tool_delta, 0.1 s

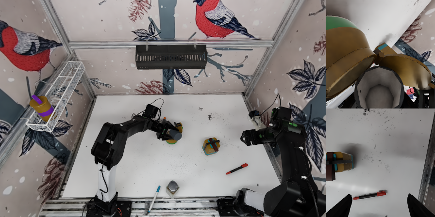R 421 694 389, -8 91 40, 98 1 18, 80. L 59 781 465, 88 45 -11, 43 -71 55, 49. Camera 883, -1 77 64, 100 1 0

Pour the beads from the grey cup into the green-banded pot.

R500500500500500500501 L489494497499488489493
